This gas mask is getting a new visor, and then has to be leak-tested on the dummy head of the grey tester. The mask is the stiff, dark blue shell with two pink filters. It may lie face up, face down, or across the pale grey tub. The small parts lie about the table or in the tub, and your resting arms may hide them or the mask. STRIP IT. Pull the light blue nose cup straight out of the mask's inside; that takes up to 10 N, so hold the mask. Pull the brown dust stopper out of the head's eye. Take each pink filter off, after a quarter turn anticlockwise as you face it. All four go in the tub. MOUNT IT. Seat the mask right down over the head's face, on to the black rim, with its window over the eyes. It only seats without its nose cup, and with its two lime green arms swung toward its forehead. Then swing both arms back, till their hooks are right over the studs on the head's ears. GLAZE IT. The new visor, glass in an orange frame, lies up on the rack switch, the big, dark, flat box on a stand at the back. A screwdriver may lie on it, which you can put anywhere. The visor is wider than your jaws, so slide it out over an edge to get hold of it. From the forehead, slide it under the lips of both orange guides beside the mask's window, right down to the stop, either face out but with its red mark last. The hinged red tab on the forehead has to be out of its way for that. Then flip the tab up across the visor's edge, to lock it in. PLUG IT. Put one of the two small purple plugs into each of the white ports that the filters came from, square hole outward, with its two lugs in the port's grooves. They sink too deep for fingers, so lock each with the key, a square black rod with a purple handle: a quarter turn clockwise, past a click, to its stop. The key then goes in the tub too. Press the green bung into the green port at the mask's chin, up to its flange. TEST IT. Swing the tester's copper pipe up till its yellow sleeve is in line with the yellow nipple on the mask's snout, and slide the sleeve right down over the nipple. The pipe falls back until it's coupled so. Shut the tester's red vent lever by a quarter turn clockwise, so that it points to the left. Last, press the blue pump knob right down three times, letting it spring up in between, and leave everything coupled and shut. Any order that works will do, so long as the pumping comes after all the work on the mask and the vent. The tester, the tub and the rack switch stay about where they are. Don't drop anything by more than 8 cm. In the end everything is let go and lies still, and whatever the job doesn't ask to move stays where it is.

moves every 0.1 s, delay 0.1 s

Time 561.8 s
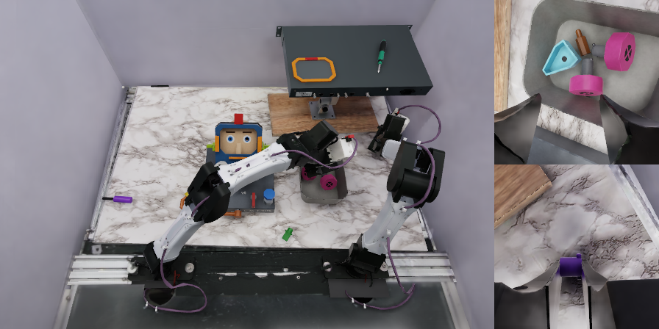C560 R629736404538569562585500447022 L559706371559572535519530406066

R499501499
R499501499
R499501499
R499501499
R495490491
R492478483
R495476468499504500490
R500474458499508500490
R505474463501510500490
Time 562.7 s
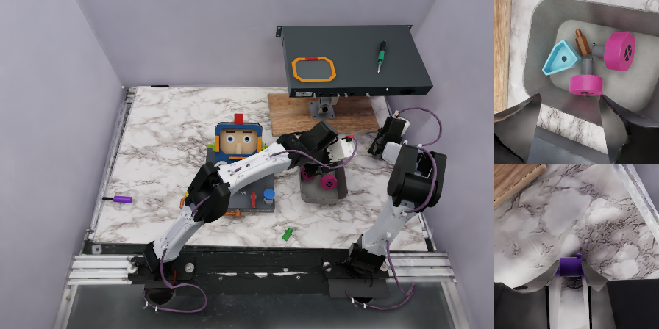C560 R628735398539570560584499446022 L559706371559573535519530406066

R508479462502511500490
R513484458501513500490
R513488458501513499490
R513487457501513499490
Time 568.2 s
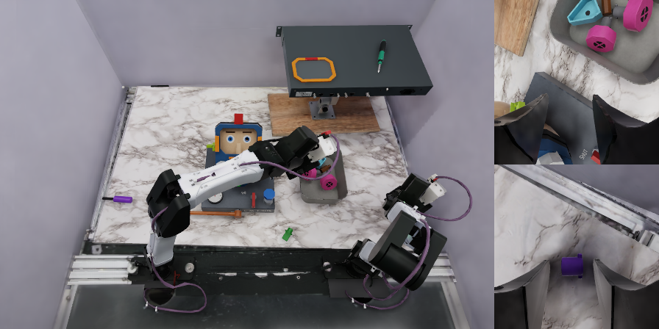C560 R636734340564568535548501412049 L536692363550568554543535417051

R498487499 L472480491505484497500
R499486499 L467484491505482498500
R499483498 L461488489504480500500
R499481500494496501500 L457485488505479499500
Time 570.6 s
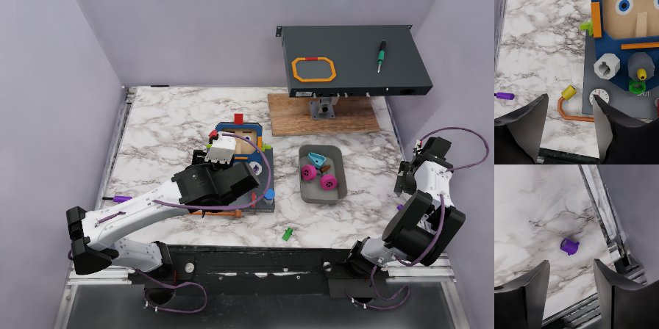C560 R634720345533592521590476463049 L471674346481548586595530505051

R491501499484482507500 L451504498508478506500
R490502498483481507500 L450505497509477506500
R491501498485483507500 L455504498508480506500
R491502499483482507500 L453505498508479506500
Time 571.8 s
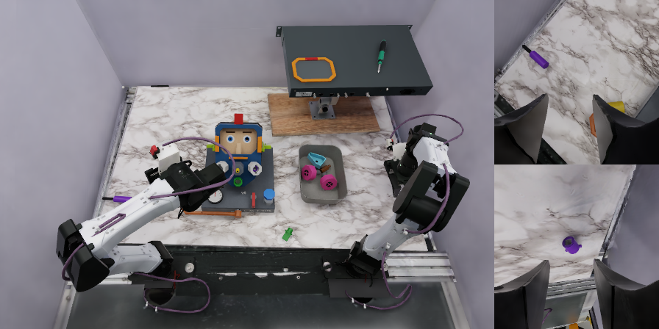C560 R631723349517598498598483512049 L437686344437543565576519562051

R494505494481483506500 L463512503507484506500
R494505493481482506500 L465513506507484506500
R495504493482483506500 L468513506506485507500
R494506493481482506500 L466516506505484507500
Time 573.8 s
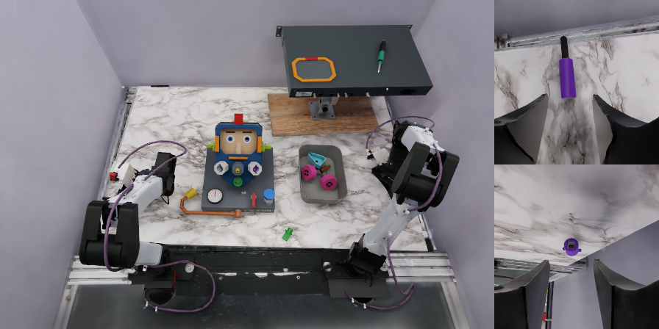C560 R629728349512595471588502547049 L400720349410540516517499599051

L490509495495496504500
L491508495496496504500
L490509495496495504500
L490511494495495504500
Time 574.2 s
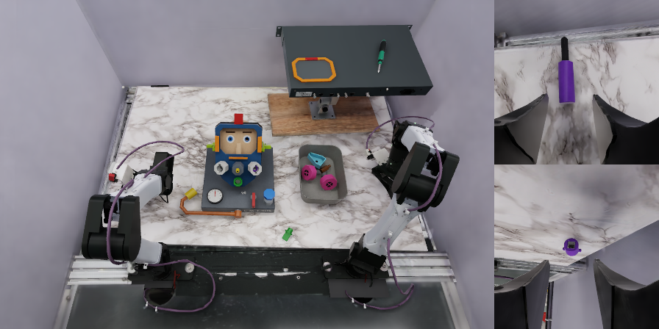C560 R629728349512595471588502547049 L398722350409540513513498599051

L491511494495495504500
L492509494495496504500
L494506494495497504500
L495503494495498504500
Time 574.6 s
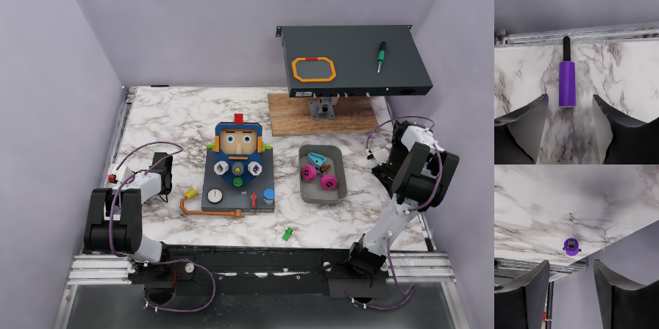C560 R629728349512595471588502547049 L397725350409540510510498599051

L495502494495499504500
L495502493495499504500
L495503493494499504500
L496502493494499504500
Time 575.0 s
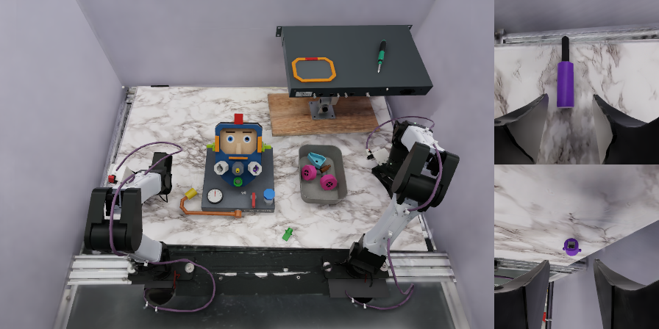C560 R629728349512595471588502547049 L396725350409540510510497599051

L497501494494499504500
L497498495496499503500
L498496496498499503500
L499496499
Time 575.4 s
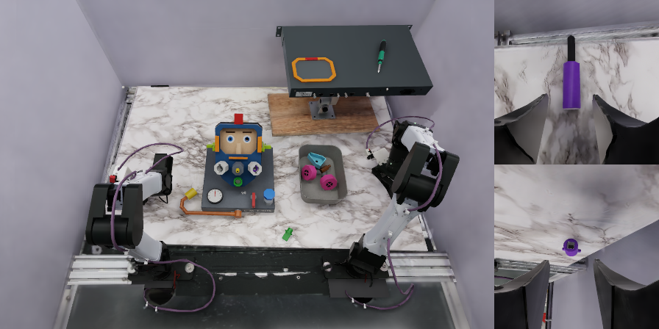C560 R629728349513595472589502547049 L396727349408539507509503600051

L499497500
L500498501
L500499502
L501499503
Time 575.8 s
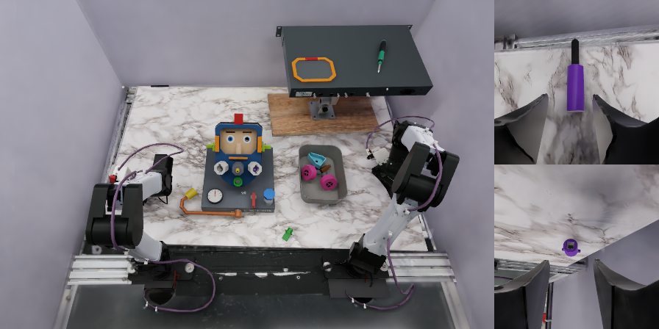C560 R629728350513595472589502547049 L395726348407537506508504600051

L500499503
L501499503
L500499503
L501499502
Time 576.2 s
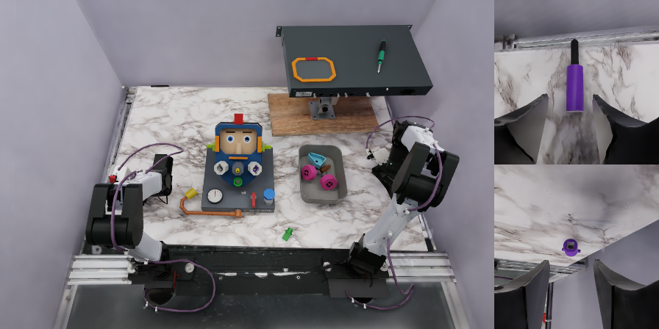C560 R629728350513595472589502547049 L395726348407537506508503600051

hold
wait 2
R501502497502499501495 L498503502
R502505495504498501495 L495506505
R502507491505497502495 L493509505
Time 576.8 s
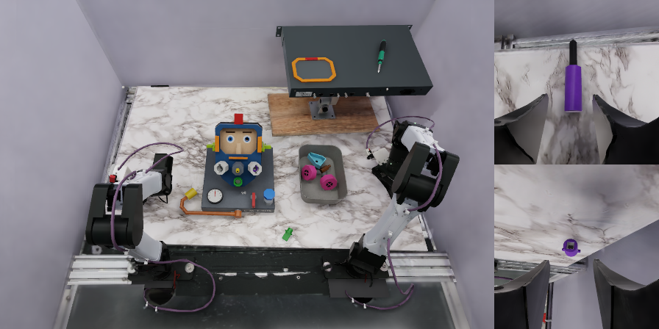C560 R629729349513595472588502547047 L395726349407537507508503600051

R503506489506497502500 L492512505500500499500
R505503491505498502500 L493512504
R507503494505498501500 L494513502
R506505496503498500500 L494514500
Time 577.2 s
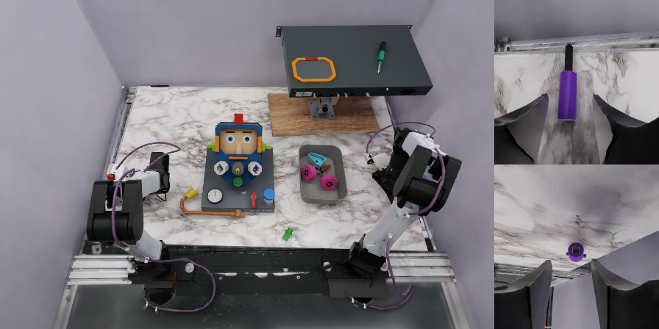C560 R629731346511596474588502547044 L393727350407537506506501600051

R504507494502498501500 L495514499
R504506494 L495514499
R505506494 L495514500499502498500
R505506494 L495514500499502498500
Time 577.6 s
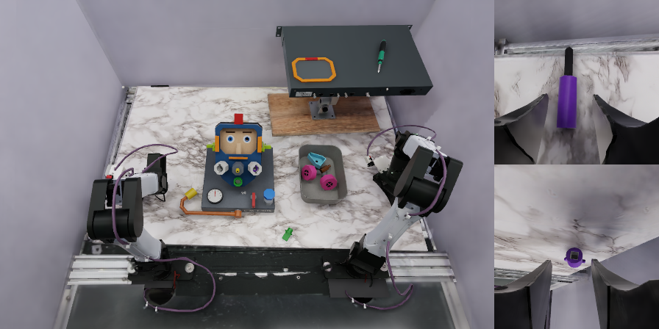C560 R630734345511596475588502548044 L390729350407536505506501600051

R504506494 L495514500499502498500
R504506493 L496514500499503497500
R504506493 L496515501499503497500
R504504495 L498513501499503497500
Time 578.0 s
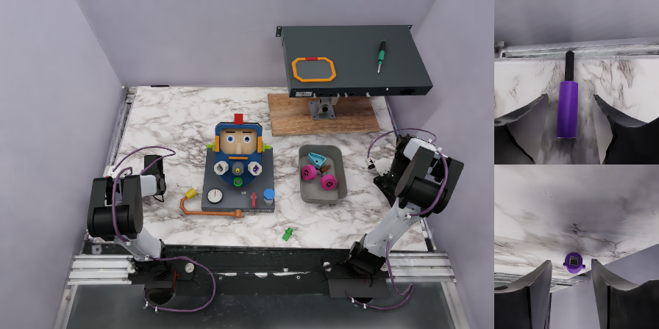C560 R631736343511596475588502548044 L388731350406535504505502600051

R503504495 L499514501499503497500
R503504494 L499514499499503496500
R502503494 L500514498499502496500
R502501494 L501512498499502496500
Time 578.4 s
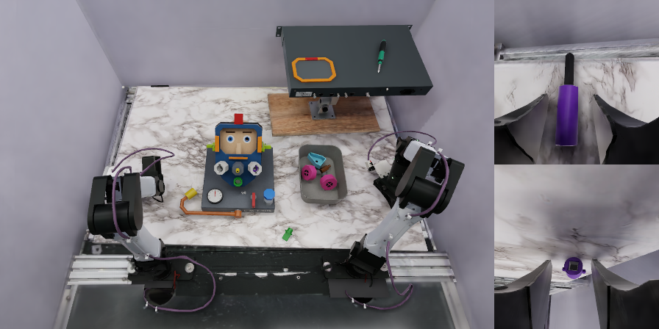C560 R632738342511596475588502548044 L386732350406535504505502600051

R503499497 L503511500499503496500
R502498498 L503510500499503496500
R502498497 L503509500499503496500
R501498497 L503510499499503496500
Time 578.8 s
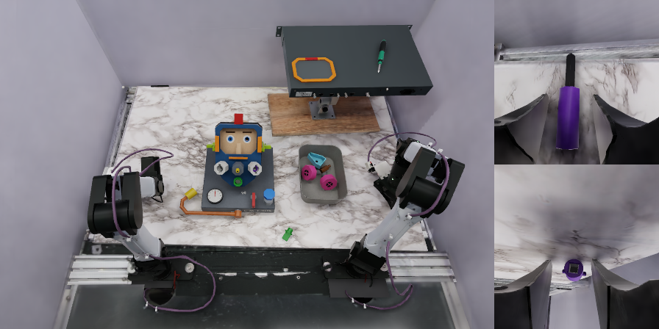C560 R632738341511596476588502548044 L386733350406535504505502600051

R501498497 L503509499499502497500
R500498499 L502506500500502498500
L501502501
L501502500
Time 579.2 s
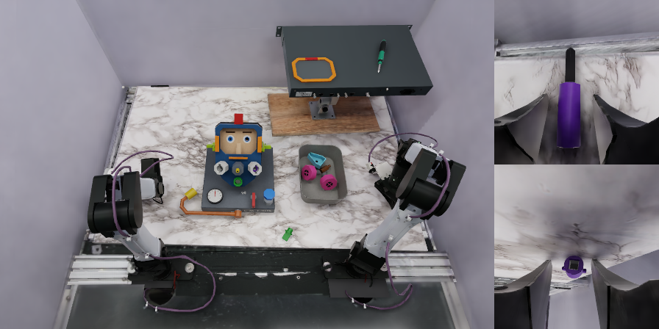C560 R632738341511597476587502549044 L387734350407537506507502600050

L501502499
L501502499
L501502499
L501502499
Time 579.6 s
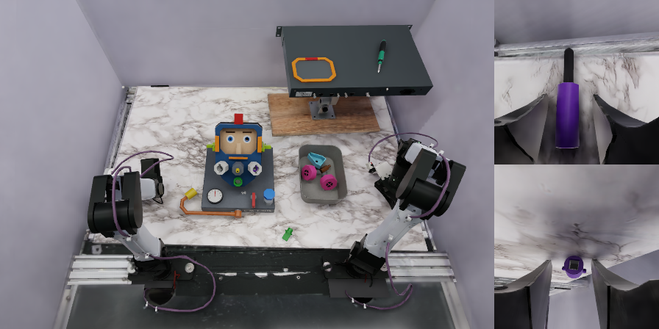C560 R632738341511597477587502549044 L387734350407537506507502600050

L501502499
L501502498
L501502499
L501501499
R500501500500500500464 L501501499499500499460
R500501500500500500464 L501501499499500499460
R500501500500500500474 L501501498498500499470
R500500500500500500489 L501501498498500499488
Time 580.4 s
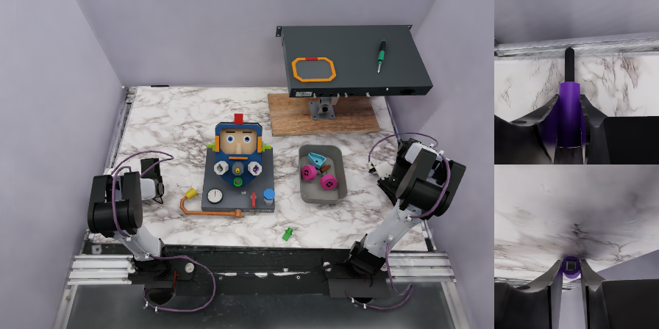C560 R632738341511597477587502549019 L387734350407537507508501600022

R500500500499500500489 L501501498498500499488
R500500500500500500489 L501501499499500499488
hold
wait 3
R500483500 L505490499
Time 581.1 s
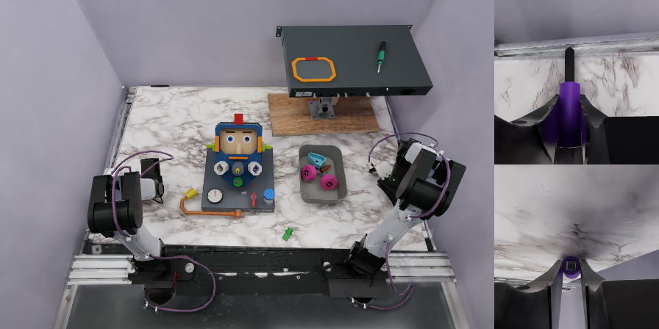C560 R632738341511597477587502549019 L387734350407537506507501600022

R500465500 L509479498
R488458501503497501490 L511473498
R477454503506494502490 L510468501502499502490
R464459500507491505490 L508464507505499505490
